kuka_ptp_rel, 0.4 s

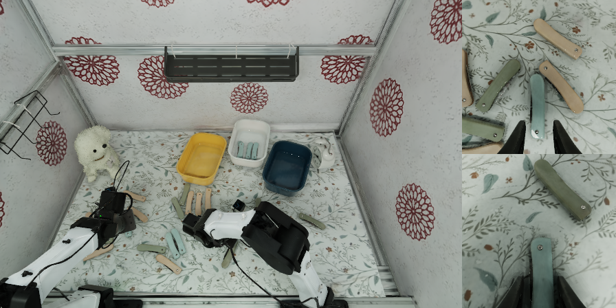R joints 58 119 72 -54 38 100, 264 -71 14, 50 -40 -77, -62 -78 0, 37. L joints -8 66 31 -26 -16 -22, 266 309 69, 51 17 -84, 31 -95 -1, 28. Camera -130 -62 893, 64 0 -77, 0 -100 0

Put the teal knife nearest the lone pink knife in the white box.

R: PTP_REL {A1 -0.18, A2 -0.36, A3 0.45, A4 -0.63, A5 -0.23, A6 -0.43}
R: GRIP(0.0)
L: GRIP(27.0)
